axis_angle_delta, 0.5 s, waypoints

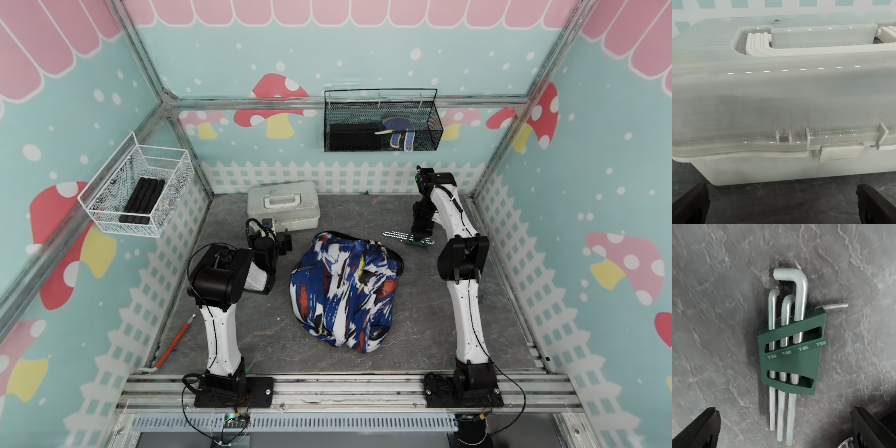R 508 -264 75, 5 1 -100, -98 21 -5, 80. L 492 264 65, 96 8 -26, 7 -100 -2, 94. Camera -111 43 881, 62 -1 -78, 0 -100 1

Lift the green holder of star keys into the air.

right position: -0.1 0.0 0.0; rotation: -0.07 1.00 0.00 0.1; gripper: 8.0
left position: 0.4 -2.9 3.3; rotation: -0.05 -0.70 0.71 7.0
